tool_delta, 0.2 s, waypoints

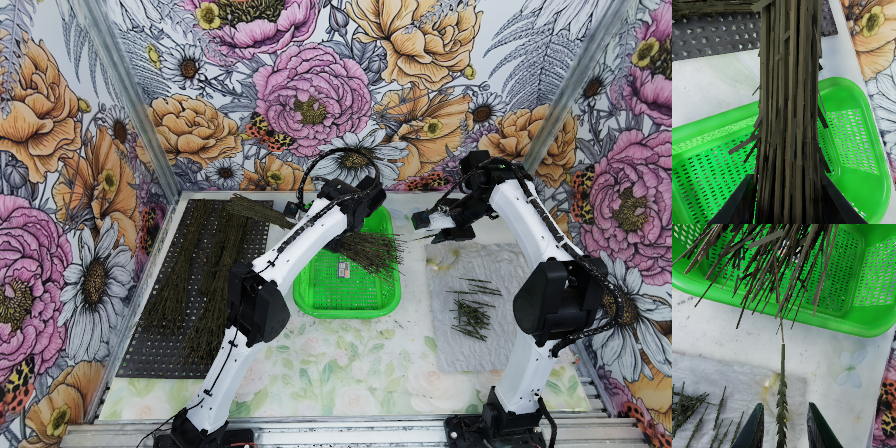R 254 665 546, -38 91 17, -22 -27 94, 31. L -22 679 555, -34 82 46, 33 -36 88, 46. Camera 865, 2 76 65, 100 -2 0

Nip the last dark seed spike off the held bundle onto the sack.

R502499498501501501500 L500499501500501500457
